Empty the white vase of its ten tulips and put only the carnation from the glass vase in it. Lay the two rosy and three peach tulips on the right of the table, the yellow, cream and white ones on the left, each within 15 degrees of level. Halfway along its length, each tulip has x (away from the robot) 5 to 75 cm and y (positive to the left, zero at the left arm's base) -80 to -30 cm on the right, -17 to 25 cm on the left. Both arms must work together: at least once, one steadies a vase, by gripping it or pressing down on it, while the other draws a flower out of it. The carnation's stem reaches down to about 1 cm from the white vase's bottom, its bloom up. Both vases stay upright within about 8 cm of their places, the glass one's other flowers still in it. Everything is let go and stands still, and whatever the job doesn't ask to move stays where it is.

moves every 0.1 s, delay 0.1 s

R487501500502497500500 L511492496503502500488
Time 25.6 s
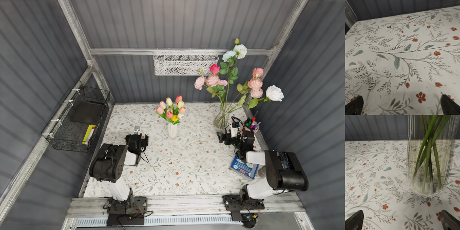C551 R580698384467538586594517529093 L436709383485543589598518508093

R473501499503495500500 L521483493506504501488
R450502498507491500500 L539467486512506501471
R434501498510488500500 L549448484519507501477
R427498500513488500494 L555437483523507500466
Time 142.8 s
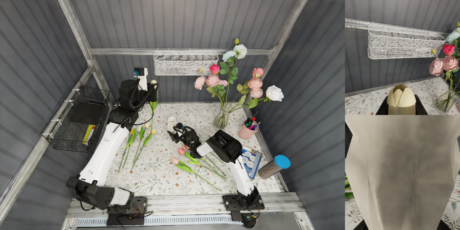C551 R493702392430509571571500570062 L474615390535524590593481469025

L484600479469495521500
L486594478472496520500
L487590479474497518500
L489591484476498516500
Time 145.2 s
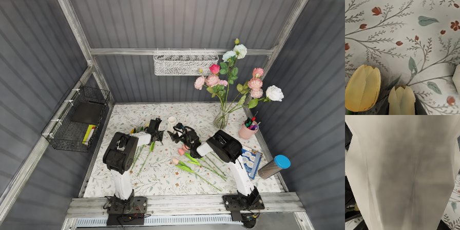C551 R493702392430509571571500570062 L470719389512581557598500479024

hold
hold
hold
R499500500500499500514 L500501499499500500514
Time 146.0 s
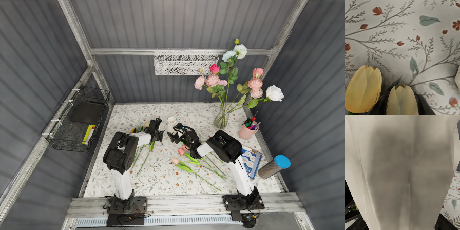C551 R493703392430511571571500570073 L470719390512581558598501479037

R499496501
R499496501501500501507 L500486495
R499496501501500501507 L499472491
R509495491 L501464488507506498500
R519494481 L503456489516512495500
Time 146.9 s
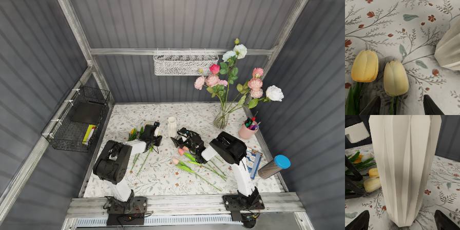C551 R503704383431515571572500570079 L470716380527571565593499463057

R560441516502510499495 L526457512537525481520
R563445518499510496495 L528455512538526480514
R563458518495510493490 L528459507536526478516
R563471516491509490490 L528460503535527477509
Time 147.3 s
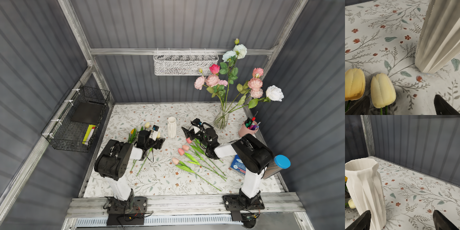C551 R524679391441508581581498559072 L475712381552546572583495444081

R563477517489508489490 L527457500532525478505
R562476520488508489490 L524455499530522479500
R561471522489507490490 L517457498523516485500
R560469522489507491490 L510463499517510490500
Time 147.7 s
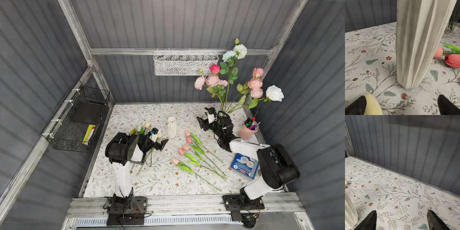C551 R546666399454517587588495548057 L482709381571520567569494428086

R560472522488506492490 L505468501513506494500
R560474522487506492490 L502476503509503495500
R558476522487506493490 L501482503506502497500
R555478523488505493490 L500486503505502497500
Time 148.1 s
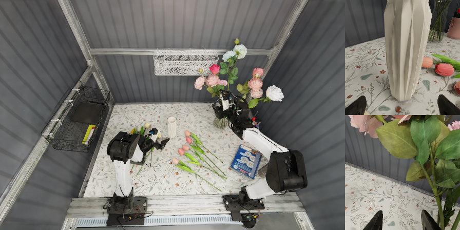C551 R568651409466524591592491537043 L483703380575512565566498425086

R541492518488503494490 L500489503503501498500
R528506513487501496490 L500492502
R512517505488499498490 L500496501
R504515501491498499490 L500498500
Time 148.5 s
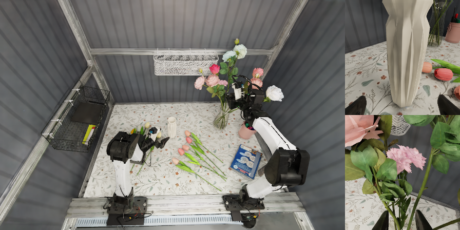C551 R580645414472531591594490533028 L483701381576509565565498424086

R499511500494498499493 L500498500
R499506501497498499500 L500498500
R500503502 L500498500
R500502503 L500498500
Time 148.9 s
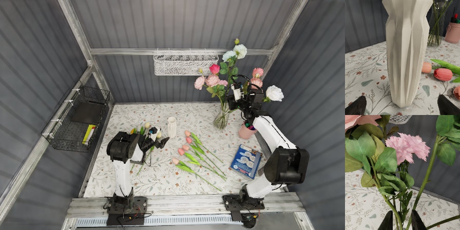C551 R580648414471535589593491534022 L483701381576509565565498424086

R500502502
hold
hold
hold
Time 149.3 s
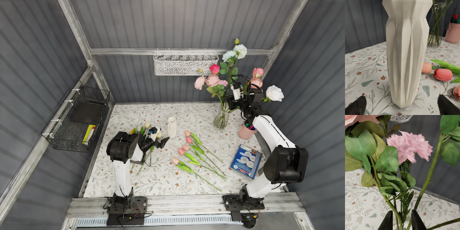C551 R580648414470536588593491536022 L483701381576509565565498424086

hold
hold
hold
R496504510 L510502506
R491508520 L520503512
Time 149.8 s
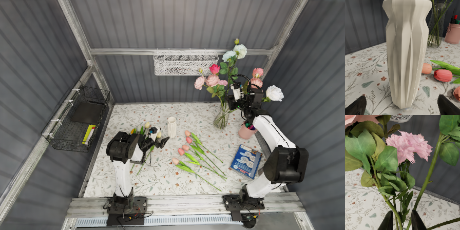C551 R580648415470536588593491536022 L483700381576509565565499424086

R488511526 L525503518
R487511527 L526509518
R488506524 L520517516495499501500
R490500523503502500500 L515523515494498501500
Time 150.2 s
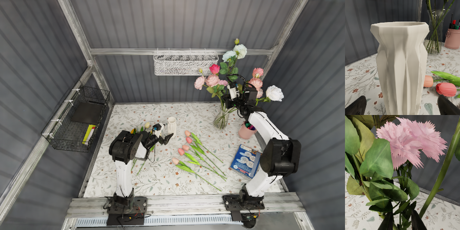C551 R577654423469539587592491537022 L491696387577504564564502423086

R493497520504502500500 L511523511494498501500
R492498518503502500500 L509521508494498501500
R493499514503501501500 L506519505494499501500
R493499511 L504517503495499501500
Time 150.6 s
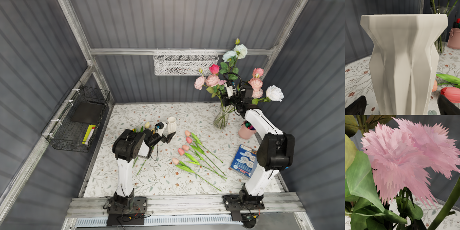C551 R576655428470538588593490536022 L494697389576505565565502424086

R494498506502501501494 L503518502495499501493
R494497504502501501494 L503518501495499501493
R495496503 L503518501495500501489
R496496503 L503518500495500501493
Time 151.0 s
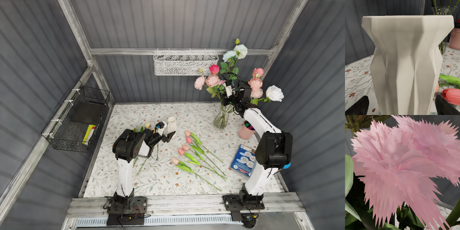C551 R575656429470538588593490536017 L494698390576506565565501424076

R496496503 L503515500495500501500
R496496503 L502509500
R497497502 L501502500
R497498501
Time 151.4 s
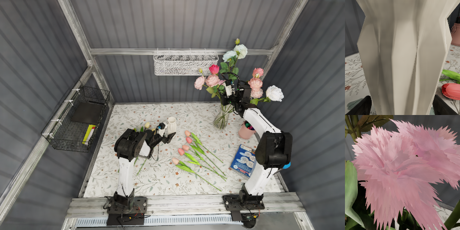C551 R575655430471537588593489535017 L494702390576509565565499424073

R498499500500500501493 L500500500500500500493
R499500499500500500493 L500500500501500500493
R500500499499500500491 L500500500501500500486
R501500499499500500493 L500499500501500500486
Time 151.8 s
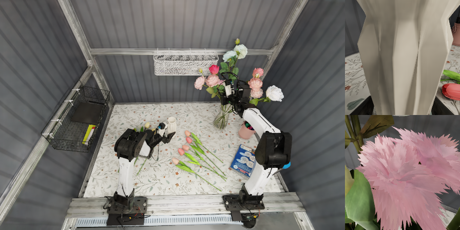C551 R574654430471536589593490535006 L494702390575509565565498424062

R501494500500500501495 L500498500501500500491
R500489502 L500498500501500500492
R499476505500501503500 L499498501501500500493
R498468507500501504500 L500498500501500500493
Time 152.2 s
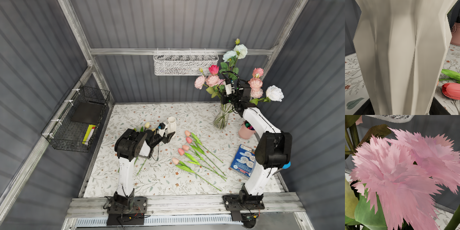C551 R574651431471534589593490535003 L494702390575509565565498424061

R499462507500501505500 L500498500
R499460506500501506498 L500498500
R501459503501501507498 L500498500
R502458501501500508498 L500498500
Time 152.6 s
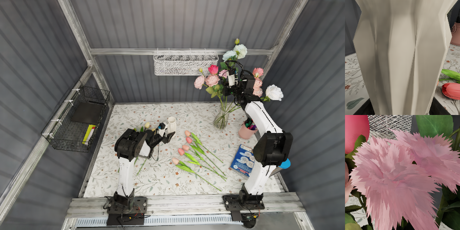C551 R574634434471527592594493532002 L494702390575509565565498424061

R505454497502500508498 L500498500
R507448494504499507498 L500498500
R509444487506499507498 L500498500
R513441482507499506498 L500498500
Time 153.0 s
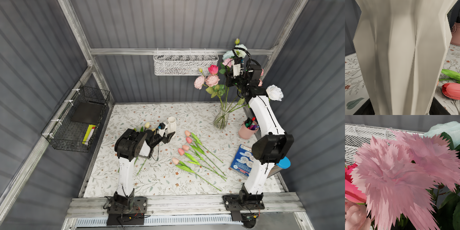C551 R574615434469517593595497532002 L494702390575509565565498424061

R514441474508499506498 L500498500
R514440467509498505498 L500498500
R516451455507498505498
R518453440506498504498
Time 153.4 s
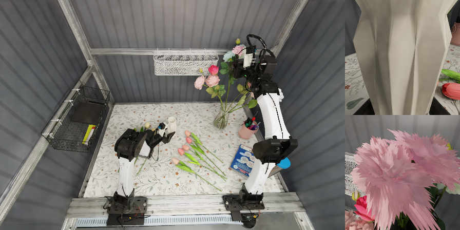C551 R579598429467507594595500533002 L494702390575509565565498424061

R509462424505498503498
R496472416505498502498
R475486432503496501498
R461493453503495501498
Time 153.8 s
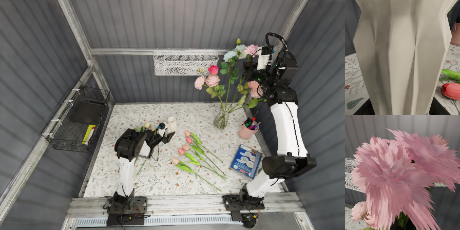C551 R580589405467502594594501533002 L494702390575509565565498424061

R445500478502495500498
R440512492499497500498
R438514497498499500498
R439511497499500500498
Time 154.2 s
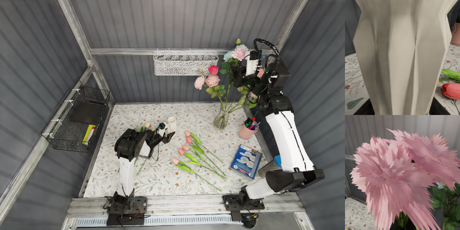C551 R557589398456501590590501544002 L494702390575509565565498424061

R440509499500501500498
R440512502500502500498
R439512503500502499498
R439507501501502500498
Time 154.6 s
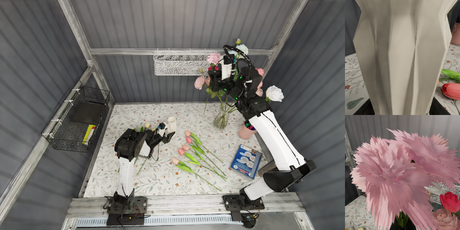C551 R531594397450503587587501550002 L494702390575509565565498424061

R441500499503502500498
R442497497503501501498
R448496498503502501498
R453498499503502501498
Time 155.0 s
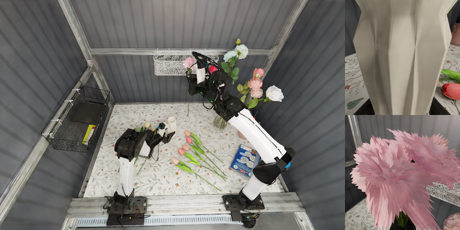C551 R507596395446503584584501554002 L494702390575509565565498424061

R464499500502502500498
R473500501
R485498501
R493498500501502499498
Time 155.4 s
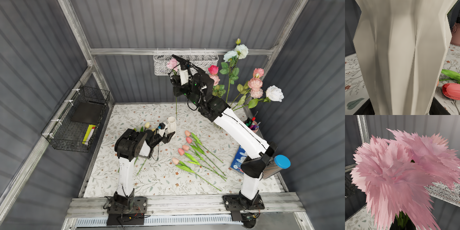C551 R494597394445501584584501555002 L494702390575509565565498424061

R498499501
R500500501
R500503501
R498505501
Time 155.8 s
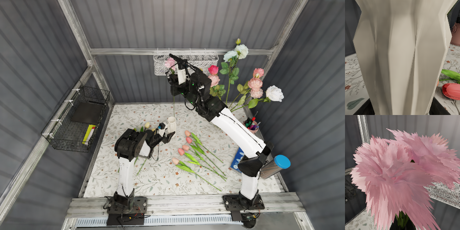C551 R493596394446500584584501554002 L494702390575509565565498424061

R498505501
R497504501
R499504500
R500504500
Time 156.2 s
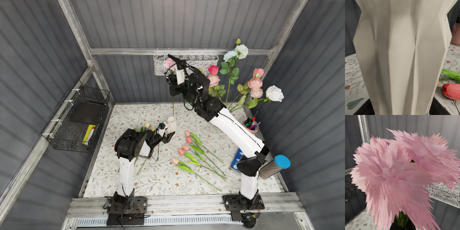C551 R492596394446500584584501554002 L494702390575509565565498424061

R502504500
R502504501
R502504501
R502504501
R502504501
R502502500
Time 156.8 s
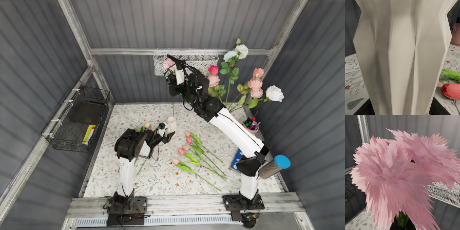C551 R492596394446501584584500554002 L494702390575509565565498424061

hold
hold
hold
hold
